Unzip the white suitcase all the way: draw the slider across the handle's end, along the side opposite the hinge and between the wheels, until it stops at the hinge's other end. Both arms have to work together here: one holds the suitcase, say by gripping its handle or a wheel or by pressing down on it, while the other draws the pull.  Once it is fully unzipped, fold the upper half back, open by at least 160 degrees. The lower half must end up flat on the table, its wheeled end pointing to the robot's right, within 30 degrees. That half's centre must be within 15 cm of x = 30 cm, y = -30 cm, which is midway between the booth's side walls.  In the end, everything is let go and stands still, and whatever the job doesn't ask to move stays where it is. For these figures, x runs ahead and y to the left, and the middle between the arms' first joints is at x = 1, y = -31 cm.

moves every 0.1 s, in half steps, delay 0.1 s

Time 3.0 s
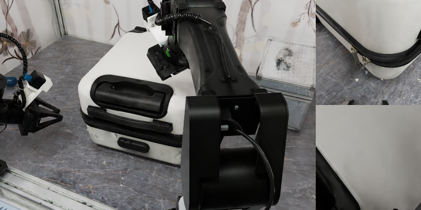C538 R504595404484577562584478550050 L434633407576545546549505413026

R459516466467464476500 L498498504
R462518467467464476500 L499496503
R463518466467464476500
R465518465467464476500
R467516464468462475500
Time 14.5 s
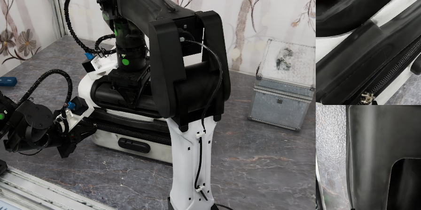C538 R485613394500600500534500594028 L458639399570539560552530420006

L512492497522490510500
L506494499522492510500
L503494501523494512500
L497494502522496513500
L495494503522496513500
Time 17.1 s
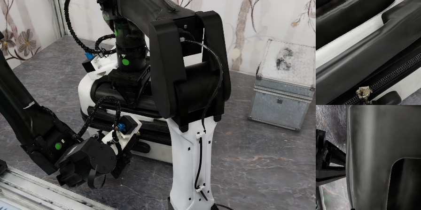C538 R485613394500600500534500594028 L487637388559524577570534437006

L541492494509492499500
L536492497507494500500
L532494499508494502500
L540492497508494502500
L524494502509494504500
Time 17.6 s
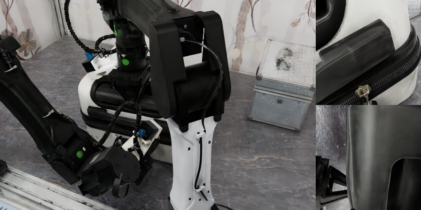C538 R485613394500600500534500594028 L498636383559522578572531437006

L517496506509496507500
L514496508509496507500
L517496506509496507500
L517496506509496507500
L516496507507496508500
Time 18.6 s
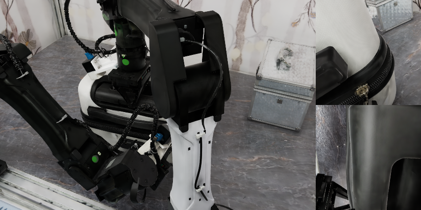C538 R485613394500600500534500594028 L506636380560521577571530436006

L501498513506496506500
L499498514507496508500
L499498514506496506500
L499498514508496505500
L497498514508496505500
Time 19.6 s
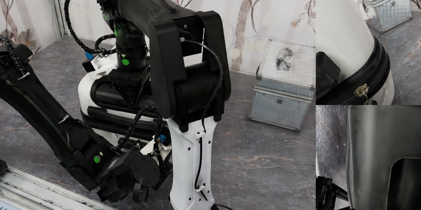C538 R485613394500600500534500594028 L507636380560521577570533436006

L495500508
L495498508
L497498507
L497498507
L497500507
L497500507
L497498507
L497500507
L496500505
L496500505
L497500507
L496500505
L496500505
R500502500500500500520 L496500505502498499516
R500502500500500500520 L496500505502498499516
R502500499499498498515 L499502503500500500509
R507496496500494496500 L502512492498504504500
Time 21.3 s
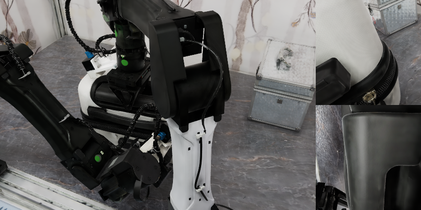C538 R484613395497600501538500593046 L507634382558518579573532440022

R510496497499492494500 L500512493499504505500
R510496497499492494500 L500512493499504505500
R510468497509494499500 L487508471499504505500
R509440499521494504500 L473502451499504505500
R514422501528500509500 L463496445499508514500
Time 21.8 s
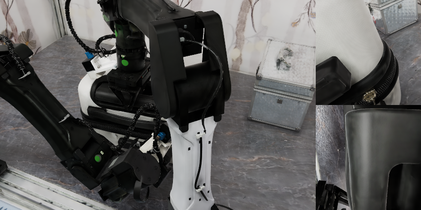C538 R484613395498600501537500593047 L506635381557519580573533440022

R521412499535504512500 L458482446501512521500
R536426497530518515500 L460466464501514529500
R545446497523530514500 L462456479501516537500
R552466497516540516500 L461460489501518544500
R551482492513544518500 L459468490500522551500
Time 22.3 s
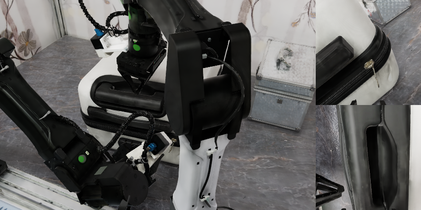C538 R491600394492598518546488588047 L498632375559525577562547437022

R549486492515546521500 L455476492501524556500
R546484496520546521500 L451478492499526557500
R545478501525546522500 L445478491497526558506
R544478504527546521500 L441478491496526559506
R544480507527546521495 L436480494494526560506
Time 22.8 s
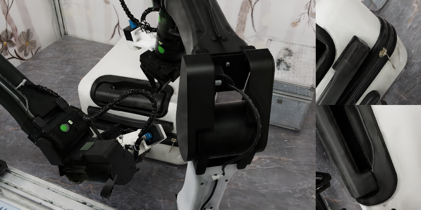C538 R503598391490596528571487570047 L491626376557541571539563433025

R545480508526546520495 L435476492492528561500
R546484510527546519495 L433470493488526558505
R548486511527546519500 L432466496486526558500
R550488510526546517500 L429466498483524557505
R551486511528546516500 L425468499481524558500
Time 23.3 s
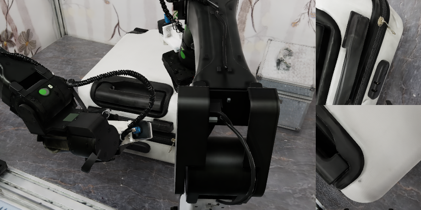C538 R515597389493591541590488543041 L481621376549560563508569428034

R552488513530546515500 L423468500477524556505
R552488513532546514500 L421466501475524555500
R549486512532544514495 L427464507469522554506
R549484512533544513495 L435460509466520553505
R540490509534542514495 L456458517459516548506
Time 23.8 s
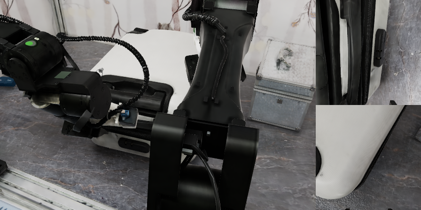C538 R526598387501585552599492512038 L471614379535579550481558421042

R532498507535542516500 L469458523453514542500
R510508501533534524500 L494466529450512533500
R497514499530526531500 L512480528448512526500
R490510503526518528500 L514496512455514522500
R479514503524512528495 L524494509456516512500
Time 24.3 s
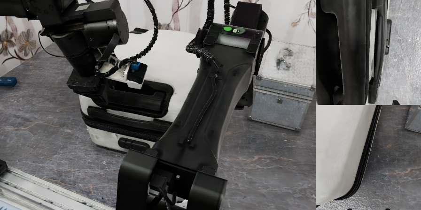C538 R530603383504579561599505488035 L473603391523593529474534410046

R469518500523508531495 L531490509455518506500
R466524495521508532500 L540482516456516501500
R461530489521510534500 L525490503466514502500
R452536487521510539500 L507502480474514504500
R461526493520508533500 L492508463481512507500
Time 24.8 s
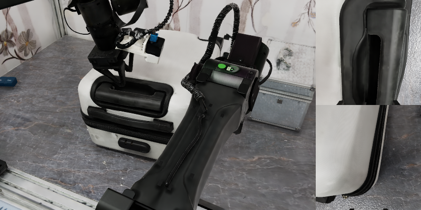C538 R524611378494574567595525481030 L480599401524596511473518406046

R461526493518508534500 L495506464484510505500
R465520496519508531500 L495504468486508504500
R464524494519508531500 L497504472488508503500
R477510500516504523500 L499504475490506503500
R479506503514504520500 L500502481494504501500
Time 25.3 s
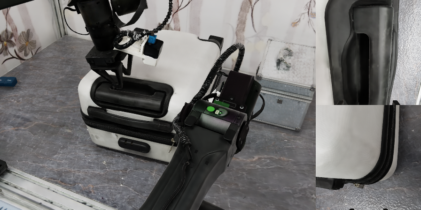C538 R517620373483569570587544477030 L479600398523597505469512406046

R481504504515502517500 L501502490
R479508501514502515500
R483504503513502513500
R486502504512502512500
R489502504511502510500
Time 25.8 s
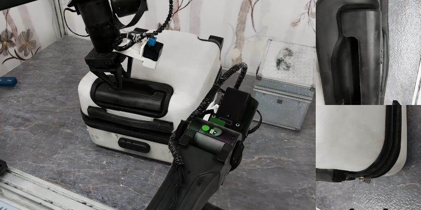C538 R513624371478565572581554476030 L479600396522597502467510406046

R490502503511502510500
R490502503511502510500
R490502503510500508500
R493498504509500507500
R496494505508500502500
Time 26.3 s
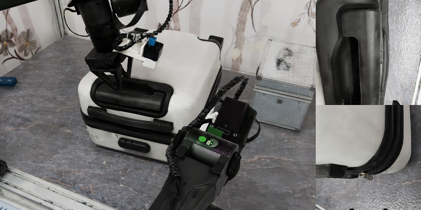C538 R511626370475563574577559476030 L479600396522597502467510406046

R497494507507500500500
R497494507507498500500
R500496507507498500500
R500496507506498499500
R500494507506498499500
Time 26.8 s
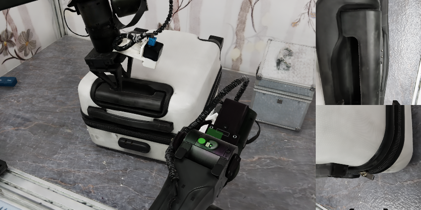C538 R511626370474562574576560476030 L479600396522597502467510406046

R501492506508498498500
R501492506506500499500
R500496504
hold
hold
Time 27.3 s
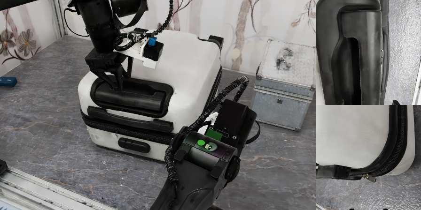C538 R511625371474560576577560478030 L479600396522597503467510406046

hold
hold
hold
L500514500500500504500
L500530500499500510500
L500540500498500513505
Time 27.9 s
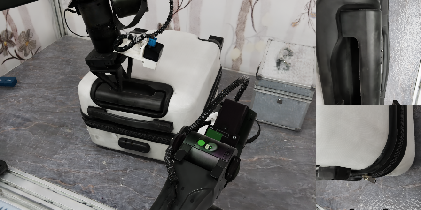C538 R511625371475560576576561478030 L479601396522598502467510406046

L501546502499500514505
L503536501499500510500
L503530501500500507500
L503524501500500507500
L501524502500500507500
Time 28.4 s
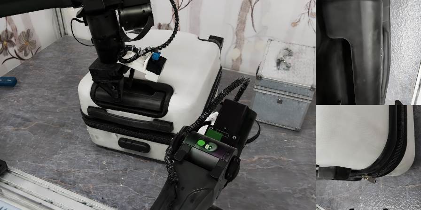C538 R511625371475560576576561478030 L479607396515599502467507406051

L501520502499500505500
L500520500500500507500
L500522500500500507500
L500524500500500507500
L500524500500500507500
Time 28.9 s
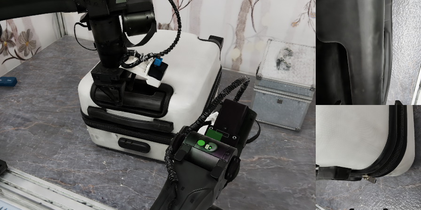C538 R511625371475560576576561478030 L479610396513599502467506406051

L500518500500500507500
L500514500
L500510500
L498504501
hold
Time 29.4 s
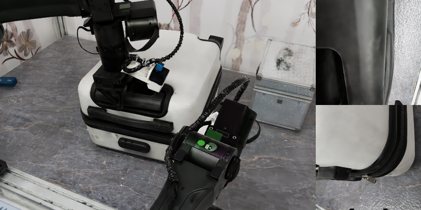C538 R511625371475560576576561478030 L479612396510599501467505406051

hold
L497504499499500503481
L500500500500500500481
L500498500500500500489
hold
hold
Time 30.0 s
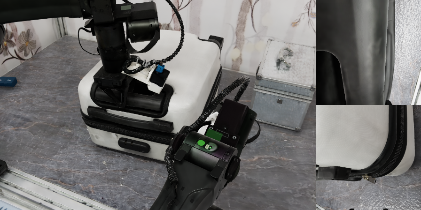C538 R511625371475560576576561478030 L479613396510600501466505406032

hold
L502498499499500498484
L502498499499500498484
L502498499499500498489
L500498500500500500489
L500498500500500500489
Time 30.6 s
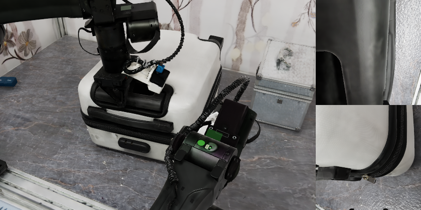C538 R511625371475560576576561478030 L480613396510600502466505406028

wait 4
R492510510500502500500
R486522520502504499500
R485526530504508500505
R502518538506518499505
R513504541509524499500
R519492535511524498500
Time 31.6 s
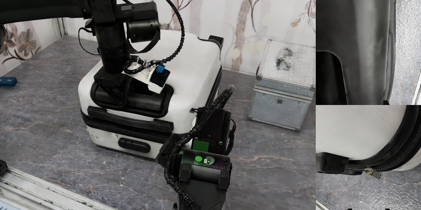C538 R505632372471562573577560480034 L480613396510600502467505406028

R518488534511520498500
R514490531511518498500
R508496528509514499500
R505500527509512499500
R507498526509512499500
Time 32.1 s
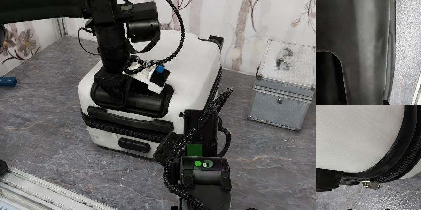C538 R505634375475561575576560477034 L480613396509600502467505406028

R507494526509512499500
R509490523507510500500
R509488518507508500500
R509490515505508501500
R508490514505506501500
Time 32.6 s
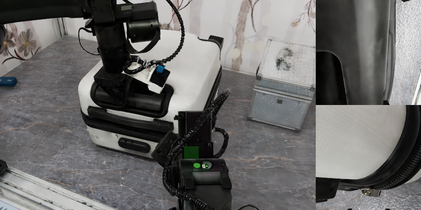C538 R505635377477560577576560476034 L480613396509600502467505406028

R507492512504506500500
R506492510
R504496507
R502496503
hold
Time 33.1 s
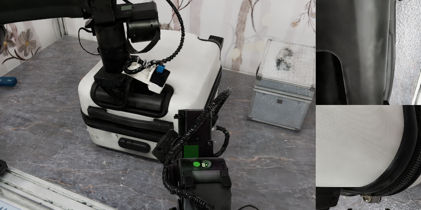C538 R506634379479558578575561475034 L480613396509600502467505406028

hold
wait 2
R498502504
R495506508
R495508510
R493512511
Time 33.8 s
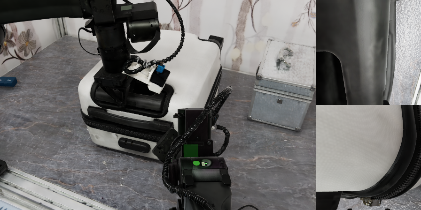C538 R506634379480558579575561474034 L480613396509600502467505406028

R494512513
R496510512
R498504508503500501495
R499500505503500501495
R499498503503500501493
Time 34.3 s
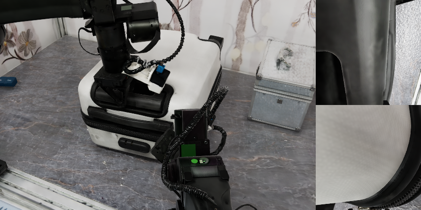C538 R505636381479559578575561474032 L480613396509600502467505406028

R498502501500500500495
hold
hold
hold
hold
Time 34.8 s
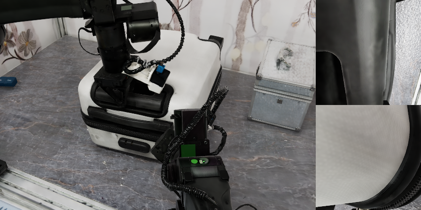C538 R505636381480558579575561474026 L480613396509600502467505406028

R498500501501498502495
R498500501501498502495
R498498501501498502492
R496498500501498502492
R496496500501498502492
R497494502503498501494
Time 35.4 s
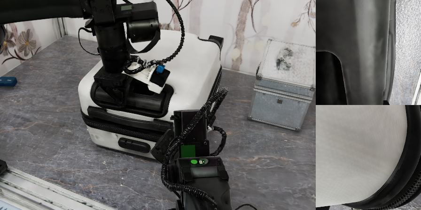C538 R505637381480559578575560473015 L480613396509600502467505406028

R498492501
R498492501
R497492502
R497492502
R497492502503498501495
R499492503503500501495
R499492503503500501495
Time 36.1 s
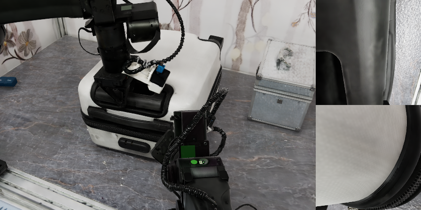C538 R505637381480559578575560473008 L480613396509600502467505406028

R499492503503500501495
R499492503503500501495
R499492503503500501506
R499492503
R499492503
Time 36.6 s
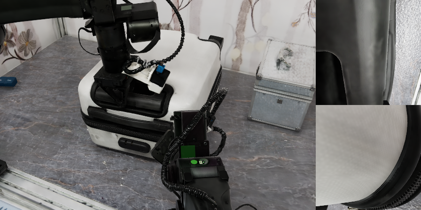C538 R505637381480559578575560474008 L480613396509600502467505406028

R499492503
R499492503
R499492503
R499492503
R499492503
R499492503
R499492503
R499492503
R499492503
R499492503
R499492503
R499492503
R499492503
R509494499496498498500
R519496496491498496500
R524496493487494494500
R528500492485492490500
R533504492487488482500
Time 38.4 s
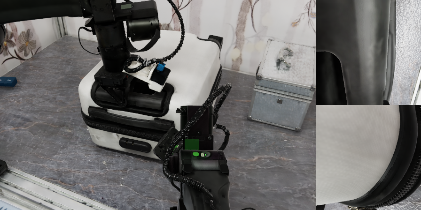C538 R506636380478563574575560472008 L480613396510599501467504406028

R534504491490482476500
R540504492494478471500
R544504495497474467500
R544504499498470466500
R543504502502466464500
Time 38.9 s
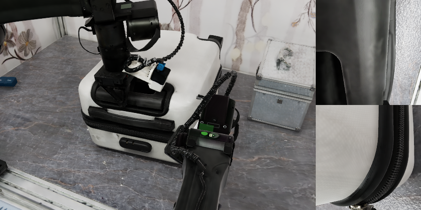C538 R512635379477570568582552474007 L480613396510599500468504405028

R544504507504460465500
R541504510507456468500
R537504515509450472500
R534504517511446475500
R530504519515444479506
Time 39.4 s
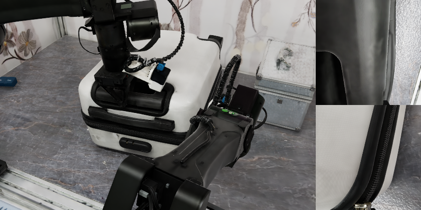C538 R521634382476572565592538492005 L480613396510599500468504405028

R525514518514444485506
R505524501507458491500
R495530496503460498506
R500500500500500500500
R500500500500500500506
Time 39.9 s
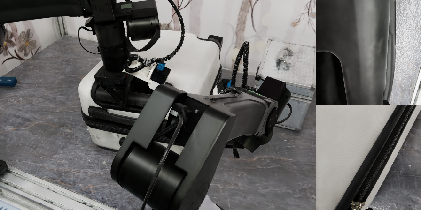C538 R529632390469568567595526519000 L480613396510599500468504405028

R494506490497504502500
R485534474485500509500
R477552465477500516500
R473554463475500517500
R473554463474500518500
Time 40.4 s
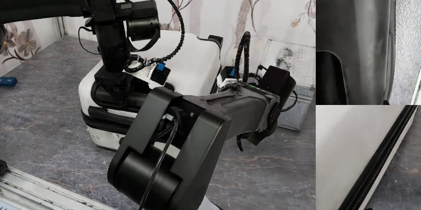C538 R532625394474562574597517520000 L480613396510599500468504405028

R473554463474500518500
R473554463474500518500
R476548463477500516500
R480536470481500511500
R489520481490500506500
R497508490
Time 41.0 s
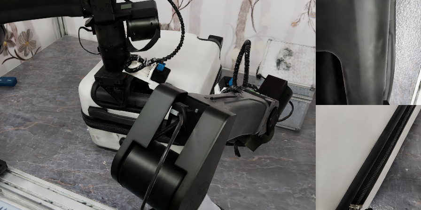C538 R529631390469567568595526518000 L480613396510599500468504406028

R500504496
hold
hold
hold
hold
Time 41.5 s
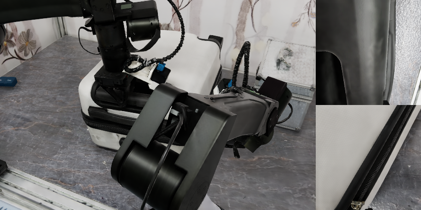C538 R529632389469568566595527518000 L480613396510599501467504406028

R501502495503488505514
R504506491506476510507
R502504487509464515500
R501490495518458515500
R497478499525454515508
R496476498528452516508
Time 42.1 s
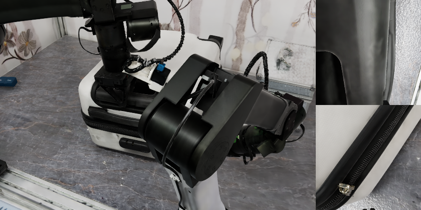C538 R531637386454566560589535530006 L480613396510599501467504406028

R493480492526452517509
R491480489525452518505
R490480487523454519507
R492480486522456522505
R492480484521458523507
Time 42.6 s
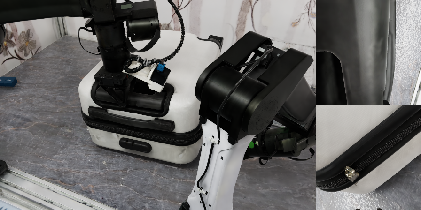C538 R532638385432555549573538557019 L480613396510599501467504406028

R491480482519458524505
R491478485513470518500
R489478486507482512500
R490478487501490509500
R492480491498496508500
